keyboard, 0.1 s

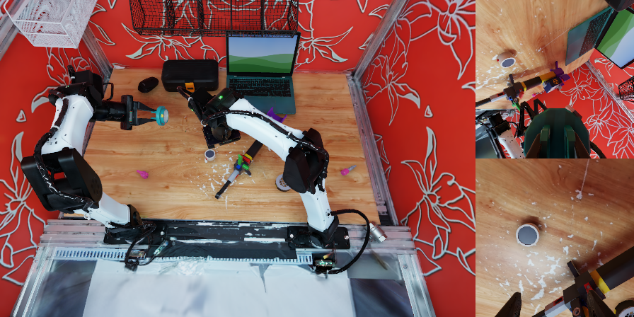R -49 729 440, -4 98 19, 95 -2 32, 57. L -264 649 487, 77 55 30, 8 -56 83, 26. Camera 869, 1 89 46, 100 -1 0

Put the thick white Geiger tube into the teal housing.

R> a5 f6 x1 L> x11
